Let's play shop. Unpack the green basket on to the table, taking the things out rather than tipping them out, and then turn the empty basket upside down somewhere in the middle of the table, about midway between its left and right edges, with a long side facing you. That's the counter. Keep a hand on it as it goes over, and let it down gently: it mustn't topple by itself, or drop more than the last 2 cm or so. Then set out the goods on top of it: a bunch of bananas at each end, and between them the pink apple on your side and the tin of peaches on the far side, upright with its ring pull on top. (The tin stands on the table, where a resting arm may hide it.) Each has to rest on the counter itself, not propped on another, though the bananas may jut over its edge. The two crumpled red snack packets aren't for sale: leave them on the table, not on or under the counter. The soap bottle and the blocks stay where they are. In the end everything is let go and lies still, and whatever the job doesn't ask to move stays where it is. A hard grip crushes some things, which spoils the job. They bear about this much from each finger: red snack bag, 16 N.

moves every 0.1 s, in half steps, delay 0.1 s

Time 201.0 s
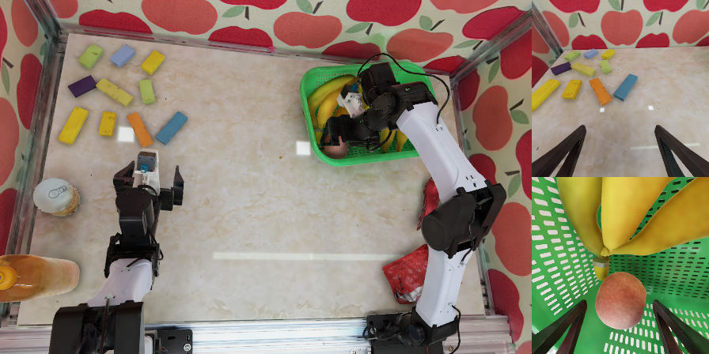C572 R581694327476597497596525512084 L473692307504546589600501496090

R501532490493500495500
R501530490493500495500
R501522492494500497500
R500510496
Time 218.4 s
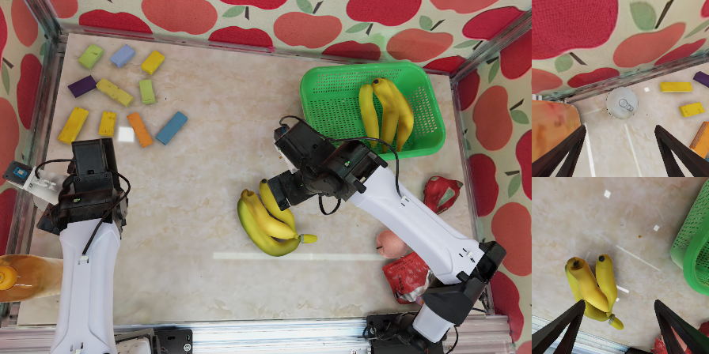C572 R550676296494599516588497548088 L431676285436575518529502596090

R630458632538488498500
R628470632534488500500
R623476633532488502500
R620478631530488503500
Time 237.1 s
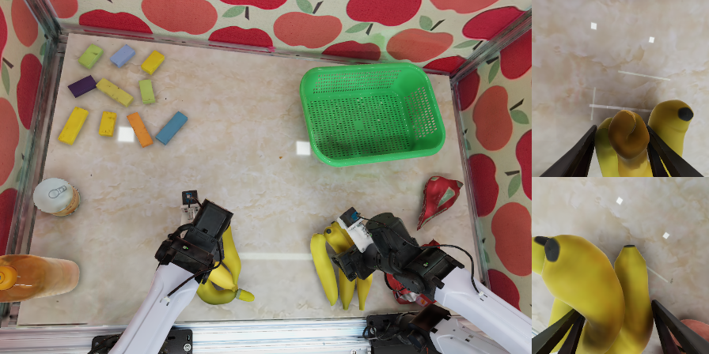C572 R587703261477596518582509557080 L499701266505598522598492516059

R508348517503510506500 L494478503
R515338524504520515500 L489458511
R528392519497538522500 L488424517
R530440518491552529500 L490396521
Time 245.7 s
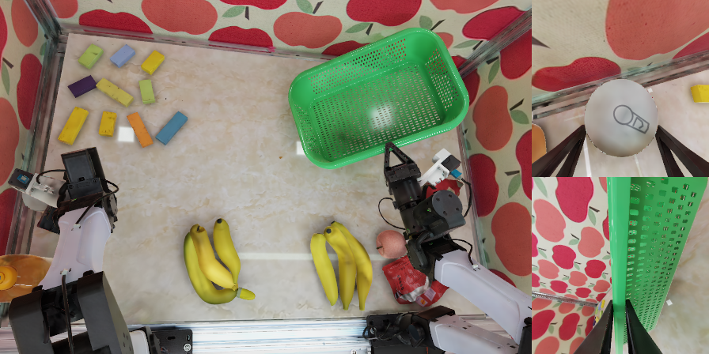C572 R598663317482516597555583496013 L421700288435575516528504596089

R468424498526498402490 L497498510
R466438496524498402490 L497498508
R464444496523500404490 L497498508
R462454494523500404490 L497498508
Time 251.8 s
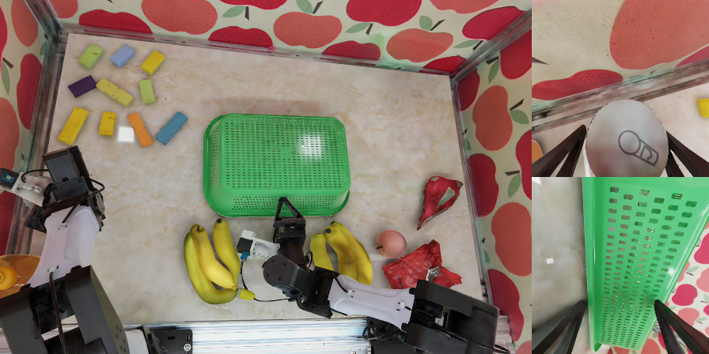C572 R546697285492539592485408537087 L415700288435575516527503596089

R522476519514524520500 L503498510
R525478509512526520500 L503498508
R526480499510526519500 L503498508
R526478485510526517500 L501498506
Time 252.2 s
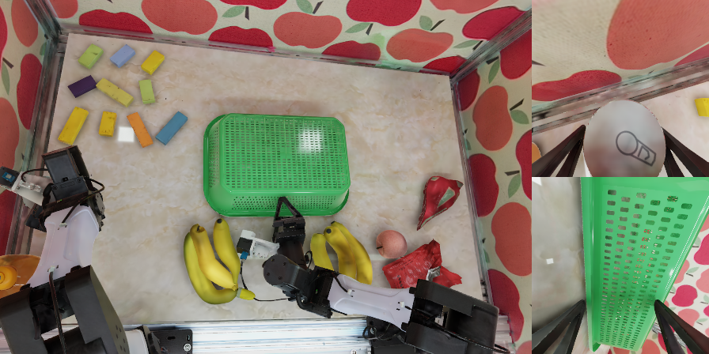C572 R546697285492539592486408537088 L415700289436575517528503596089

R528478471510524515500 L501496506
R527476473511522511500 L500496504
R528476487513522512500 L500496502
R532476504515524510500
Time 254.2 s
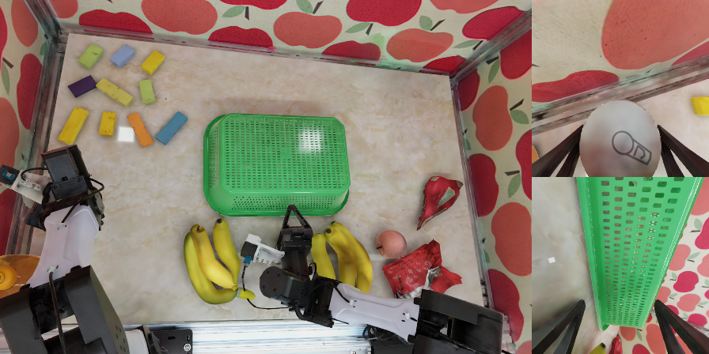C572 R550696281499536593493407536088 L415700290437575518530502595089

R492490503
R492492503
R492492503
R494494501
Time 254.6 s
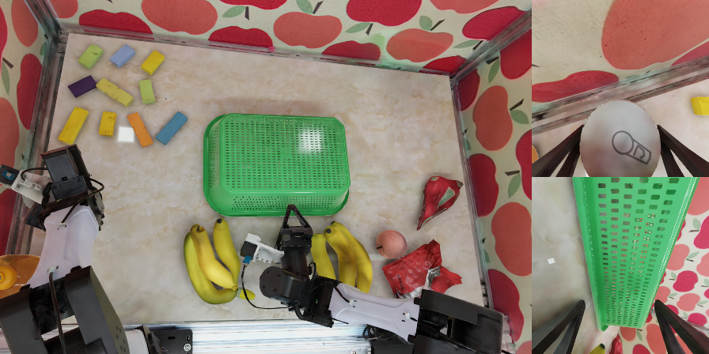C572 R550695281499535593494407535088 L415700290437575518530502595089

R496496502
hold
hold
hold
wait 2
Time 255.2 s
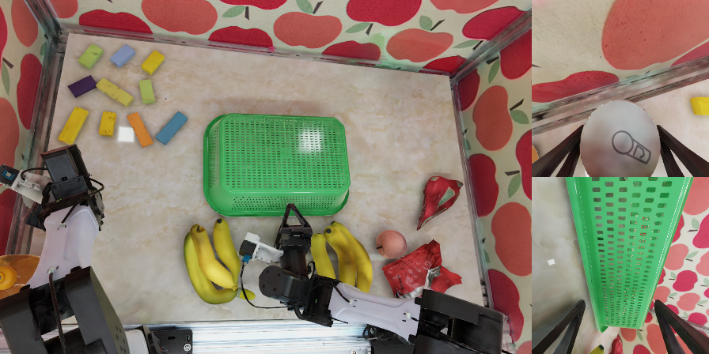C572 R549695281499535594495406535088 L415699290437575518530502595089

hold
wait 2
R501448492491504507500 L500502500500498500460
R502394486482510514500 L500502500500498500460
R517356476471518523500 L516448502500506500460
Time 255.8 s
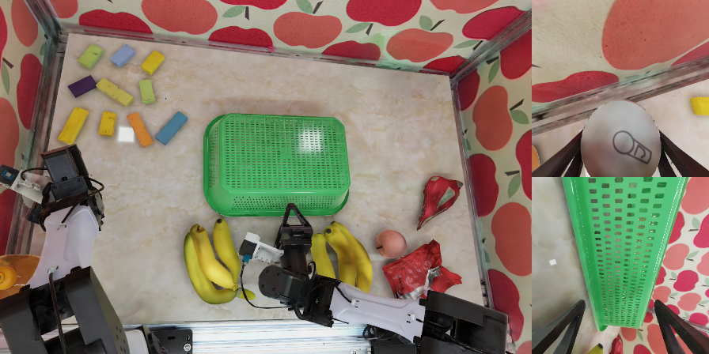C572 R549691281499537593498407537088 L415699290437575518530502595075

R540358464461522524500 L532396504500512500460
R597434447446526516500 L570368520502534500460
R637502431433528508500 L602372536502554500490
R664546423426530510500 L634420540492574497490
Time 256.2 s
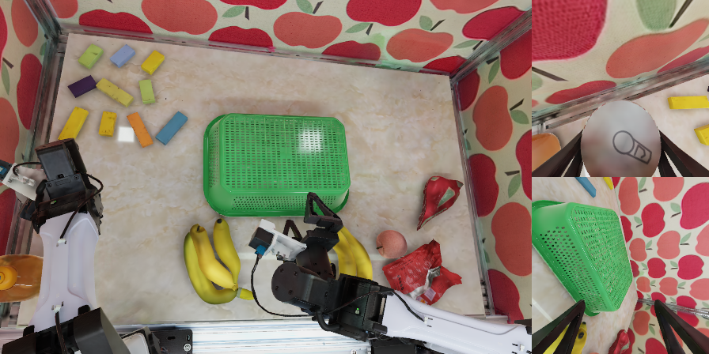C572 R550662278496549587527416548088 L420683291436573526536498593075

R666548421425534517500 L643460537484582496490
R663546418427534526500 L642474541484586498490
R657548416424532527500 L644468545488588499490
R649550413424530527500 L647460549492590499490
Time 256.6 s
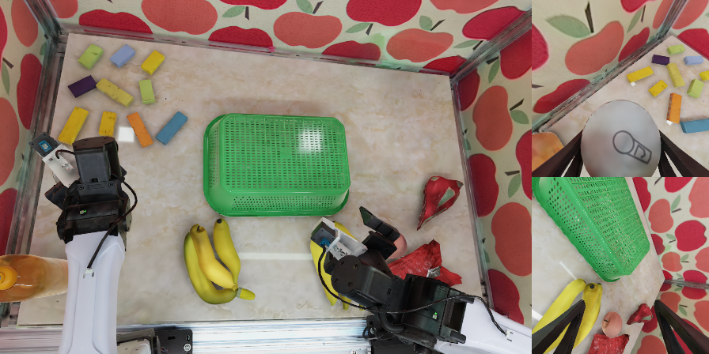C572 R574661270498573569550442564088 L441674297451574546569500573075

R641550412424528529500 L649452554496590500490
R637570427424522529500 L656450557498590500490
R633588445426516530500 L662452557500590500490
R606610474437502523500 L673462556500588498490
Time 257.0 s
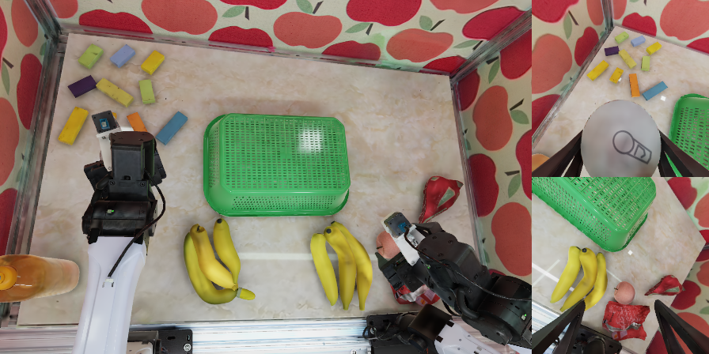C572 R601663263494588547577475558088 L464667305474575561593501537075

R571616498449484522500 L676474559498584500490
R525600507463470520500 L681494557494574499490
R506572517480468518500 L683504556494568499490
R486538513494470513500 L681508553496560500490
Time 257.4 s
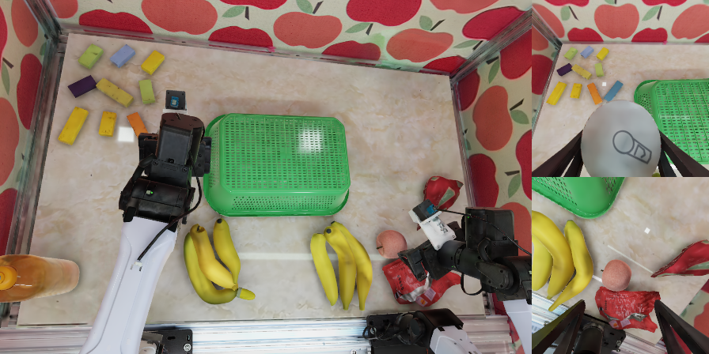C572 R618678263489597523585497552088 L490661313499575567600502499075

R483520504499476510500 L679510551498554498490
R484516496497484508500 L677510553500550498490
R487518490493488507500 L677510553500548498490
R489520489491490505500 L671512550500546498490
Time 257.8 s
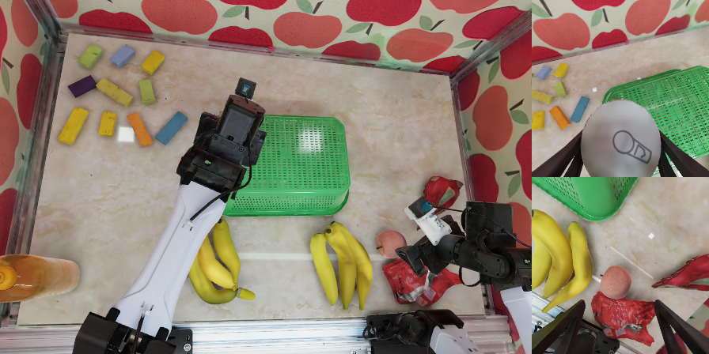C572 R617680265484596524581499559088 L517663321516575564596502473075

R489520487491490505500 L664514545498544498490
R491518489492492503500 L627514529498536498490
R493512491494496503500 L596516519496530500490
R496506496 L556516505496520500490
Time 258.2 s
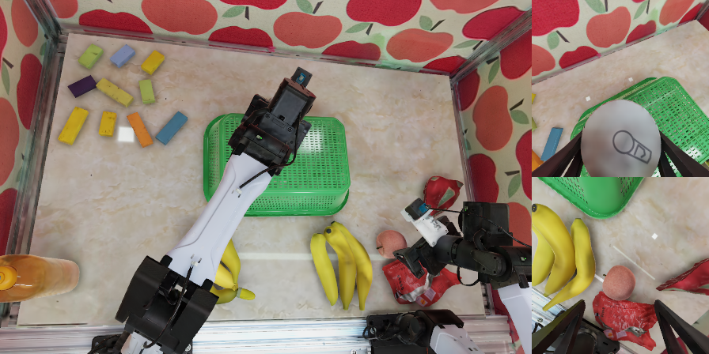C572 R616682264482596521579502562088 L540663329528575560590502456075

R498502496 L538514500496514500490
L525516497496510500490
L522514499498510500490
L522512501498510498490
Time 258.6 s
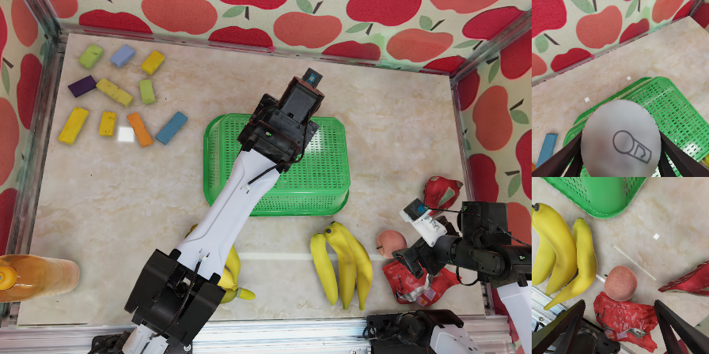C572 R616682264481596520578503562088 L543663329530575558588502452075

L524512503498510498490
L520510502498508498490
L514508504
L508502501
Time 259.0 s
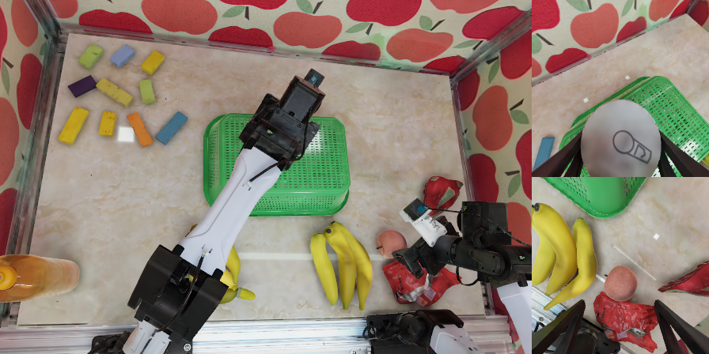C572 R616682264481596520578503562088 L544665329532576557586501450075

L504496500
L504496502
L502496502
L502496502
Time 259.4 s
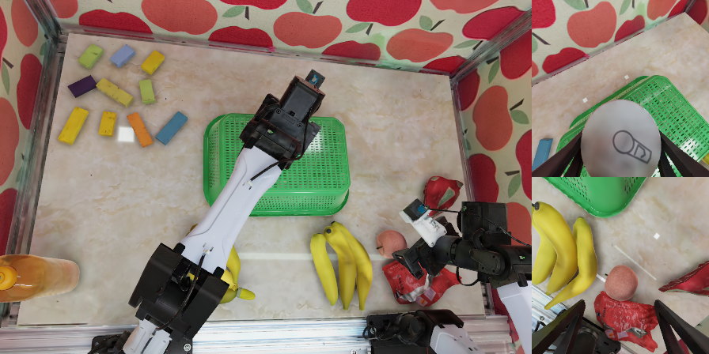C572 R616682264481596519578503562088 L545665329533576556586501449075

hold
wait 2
R499540506496514496500 L508514501
R497580510491528493500 L514528502
R501602510493526491500 L514544502
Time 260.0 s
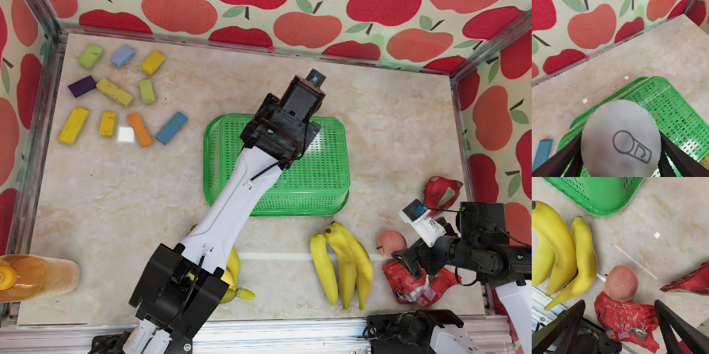C572 R615685263482597517580504560088 L546665330533575557586501449075

R504592521503520492500 L506562501
R506558533513512495500 L496562498
R504536537517508496500 L492552499
R502514534516504498500 L494532501
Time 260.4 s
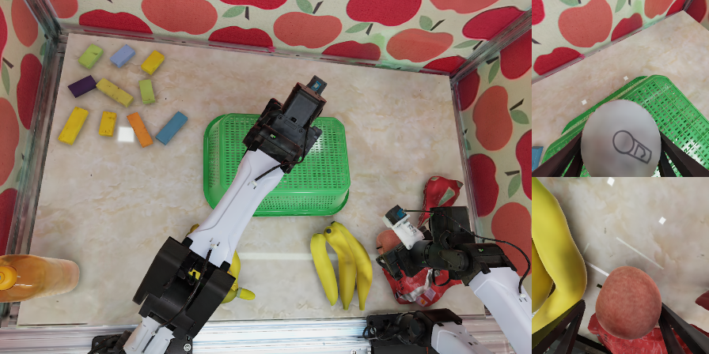C572 R615700261485598511585507553088 L548671329534575556585501447075

R503504527512502497500 L494520501
R502498520510502497500 L492518499
R502498516508502497500 L490522497
R503500512506502497500 L491524495
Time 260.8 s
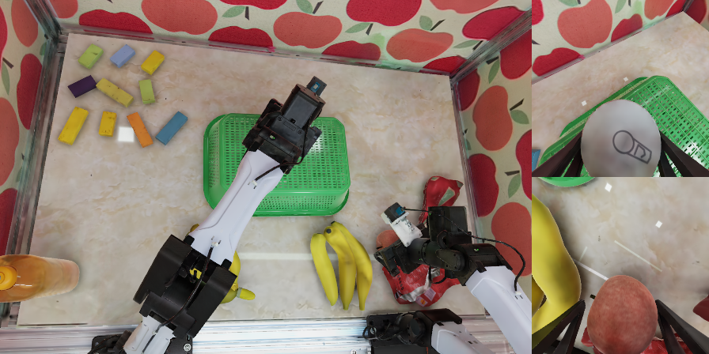C572 R615701263485598515585505552088 L548671330535574557585501447075

R503500510 L489524495
R501500506 L491520495
R500500504 L494510497
L498502500
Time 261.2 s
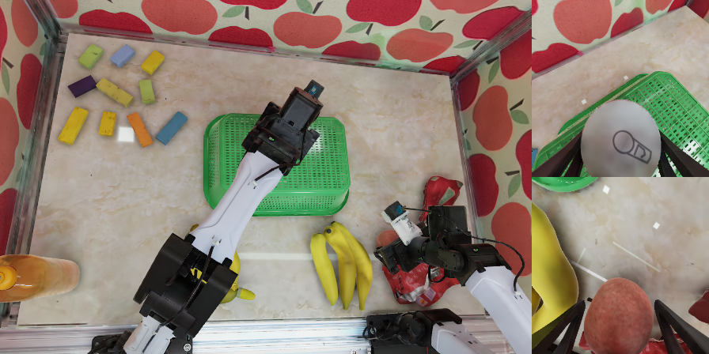C572 R615702264487598517586503552088 L547674329534576556585500447075

hold
hold
hold
hold
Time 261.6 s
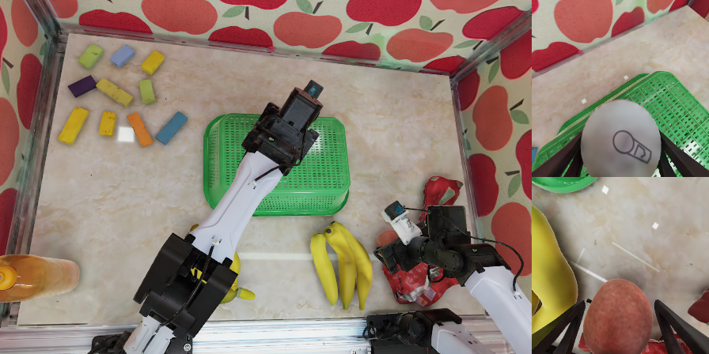C572 R615702265487598518586502551088 L547674329534576556586500448075

R500500500500498500460 L498500500500502500514
R500500500500498500460 L500500500500502500511
R500500500500498500460 L500500498500502500510
R500500500500498500460
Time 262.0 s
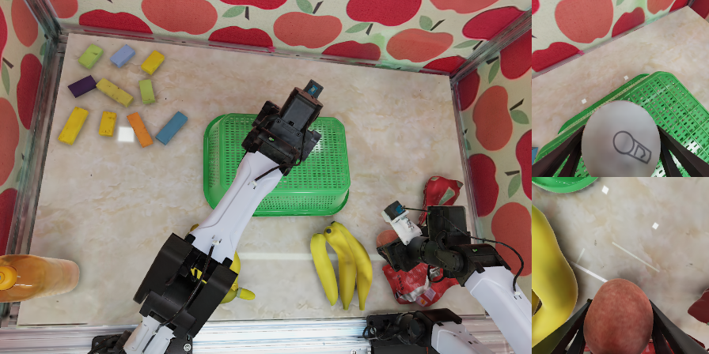C572 R615702265487598518586502551065 L547674329534576556586500448085

R500500500500498500460
R500500500500500500460
R500444500 L496446496
R500390500 L495388491500498500500
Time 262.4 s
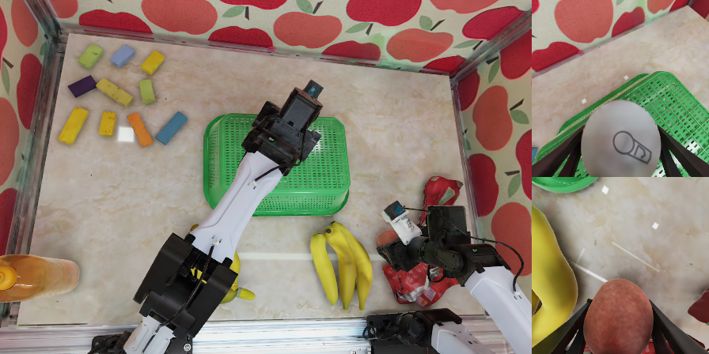C572 R615701264487598517586502551065 L547674329533576556586500448085

R500338502500502500490 L459386451492486499500
R500320498 L424412409484472498500
R473348493490506501490 L387472362470460500500
R444376494482506500490 L375494348468452500500
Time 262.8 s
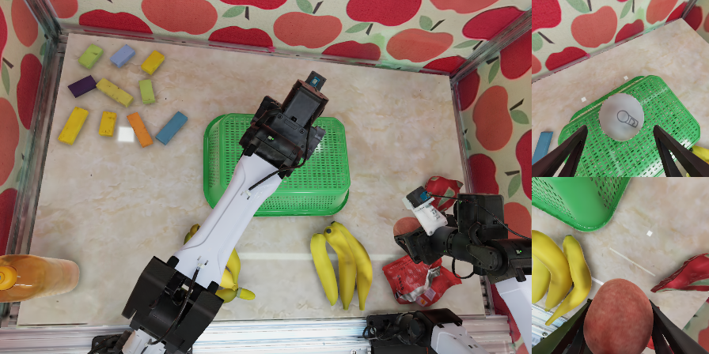C572 R615676270487596525586498551065 L542661323531577556588498453085

R406432515480510500490 L374500354470448499482
R387472537482518498490 L376502359472446497482
R375500556488524499490 L377510363472446497490
R373502572494528497490 L373520364470444497500
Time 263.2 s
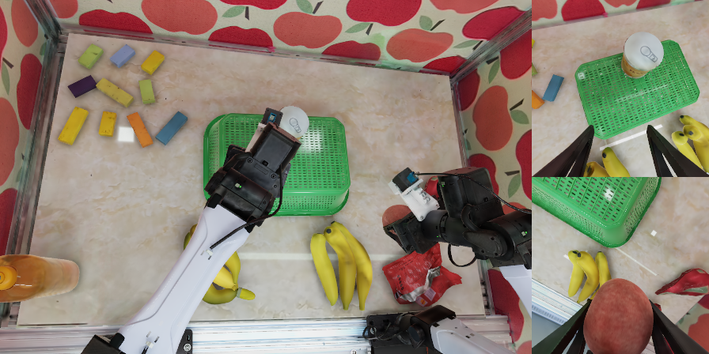C572 R598665274486598517583502555065 L525662299520585549596492474068

R369494587504530500490 L374544369470442499500
R364488597508528503490 L378566371468442500500
R360490596510526503490 L391582379468446500500
R360492594508524503490 L400586390470448500500
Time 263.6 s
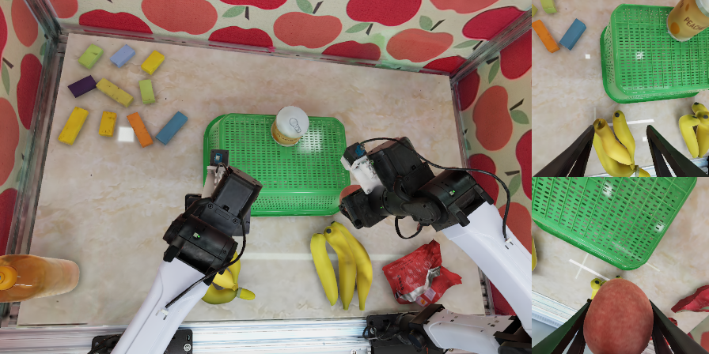C572 R575667285489598515587502549065 L507670279510591539599488501067

R367496585506522501490 L423566419478458499500
R378498576502522498490 L444544441486468498500
R417500555500518496490 L469516468492480499500
R450502534498516496490 L482502482496488500500
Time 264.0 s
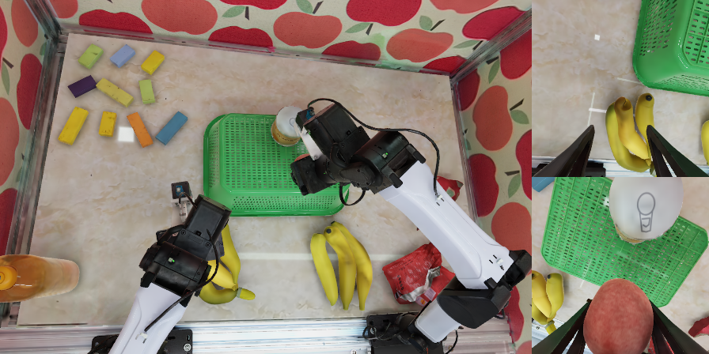C572 R550667300487597520590503544065 L496682267503595530597490521067

R489504509495512493490 L489496489498492500500
R504500502497510494490 L489496489498494500500
R508500499497508494490 L489496489498494500500
R508502501499506494490 L489496489498494500500
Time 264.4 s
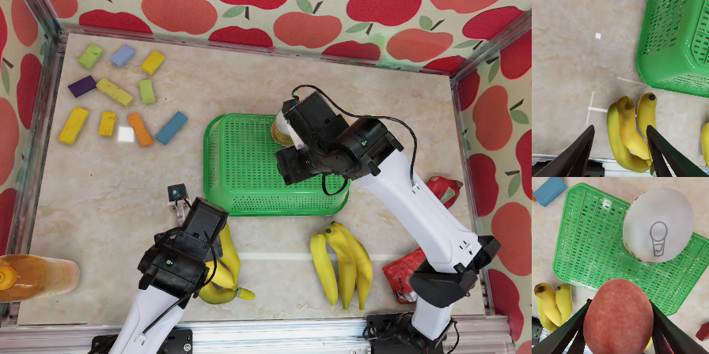C572 R545667303489598519592503540065 L495682267503595530597490523067

R504502502500504496490 L491498489
R504504502 L493500489
R502504504 L495502491
R500504502 L496502496
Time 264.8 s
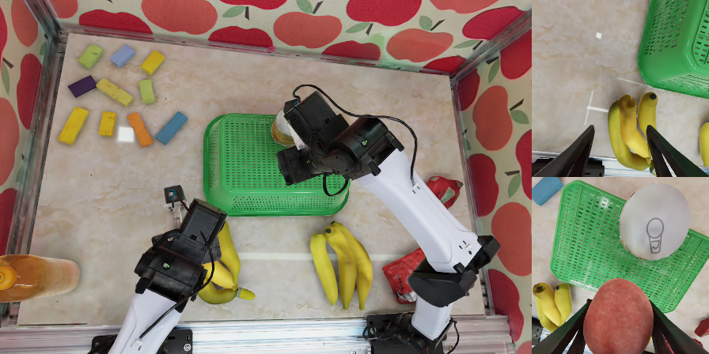C572 R546667303490598519592501539065 L494682266503595530596489525067

hold
hold
hold
hold
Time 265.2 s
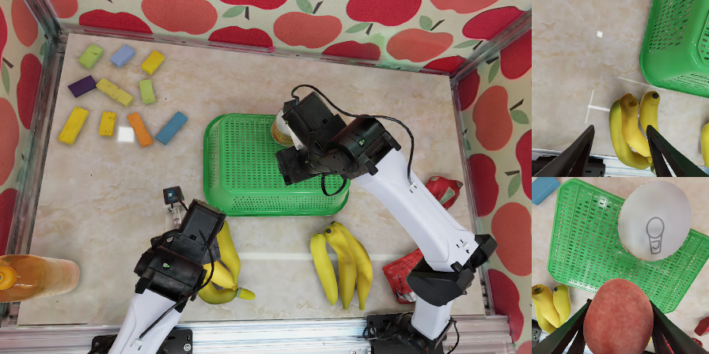C572 R546667303492598519592500538065 L494682265502596529596490526067

hold
R496512504 L508508501502500504500
R494526503 L516518502501500506500
R492538503 L518544504501500506500
R494548503 L517566508503500506500
R493540505 L511572511504498504500
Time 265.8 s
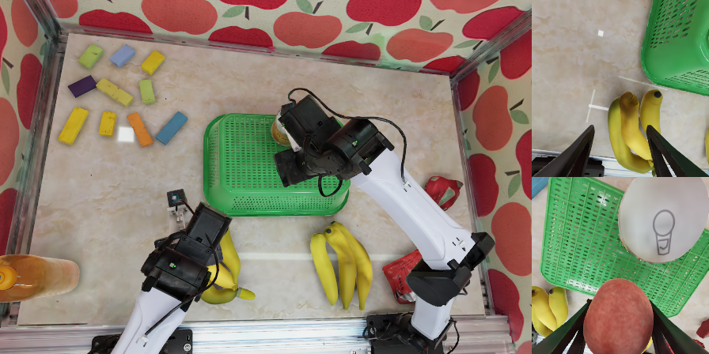C572 R546672303493598517592500538065 L495686264500596527596492526067

R493532507505500505490 L512564518508500501500
R493512507507500507490 L515550526510500499500
R493506507505500507490 L517548526510500499500
R495504505 L516532522510500499500
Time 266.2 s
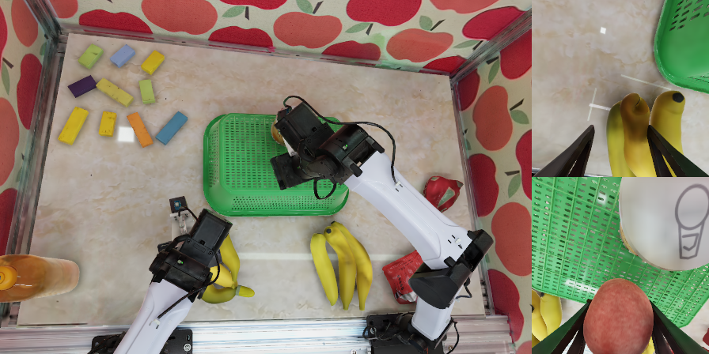C572 R546677303493598518592500538065 L495697263499597526596494527067

R496504504 L512516518508502499500
R498504502 L510500519508502499500
L508498517508502501500
R500504500 L507498513
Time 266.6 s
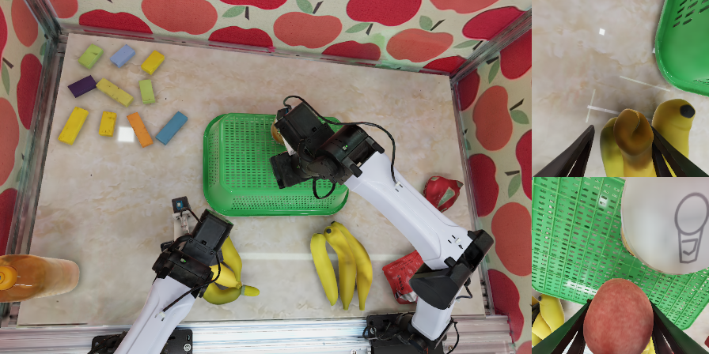C572 R545677303492598519592500538065 L496700265499596528596493527067

L507500511
L505500507
L504500504
hold
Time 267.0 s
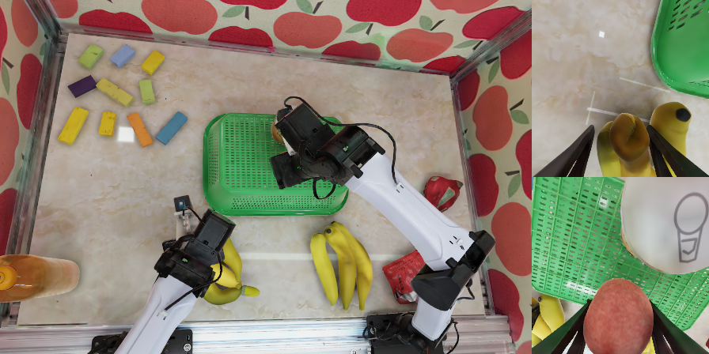C572 R545677303491598520592500538065 L497701266499596529596493526067

hold
hold
hold
hold
R500502498500500498514 L502498500500500500460
